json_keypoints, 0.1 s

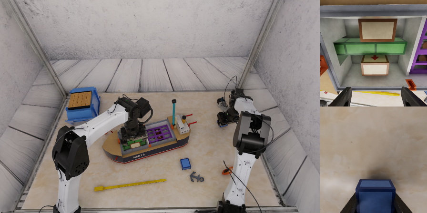R 470 -413 32, 24 7 -97, 24 -97 -1, 46. L 309 65 114, -2 0 -100, 27 -96 0, 70. Camera -136 -49 865, 66 -1 -75, -2 -100 -1
{"right": {"points": [441.3, -421.5, 148.6, 461.9, -381.1, 32.8, 477.6, -444.8, 32.0]}, "left": {"points": [311.0, 65.2, 233.8, 321.4, 21.9, 113.7, 296.9, 108.1, 113.9]}}

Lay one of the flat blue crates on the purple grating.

{"right": {"points": [441.5, -421.4, 162.3, 467.0, -386.9, 46.9, 480.2, -440.4, 47.0]}, "left": {"points": [311.0, 65.2, 233.8, 321.5, 21.6, 113.7, 296.8, 108.5, 113.9]}}
